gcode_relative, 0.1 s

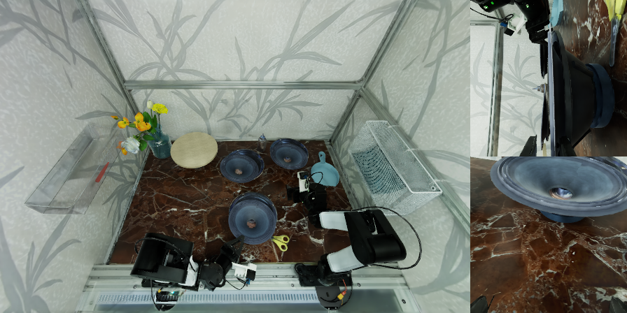R 374 -259 71, 88 12 -46, 17 -98 6, 97. L 109 21 101, 77 -63 -11, -9 6 -99, 19. Camera -116 47 890, 64 0 -77, 0 -100 0

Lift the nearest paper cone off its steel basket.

T2 G91 G1 X-0.2 Y-0.6 Z-0.1 A0.0 B0.0 C0.0 S16.9
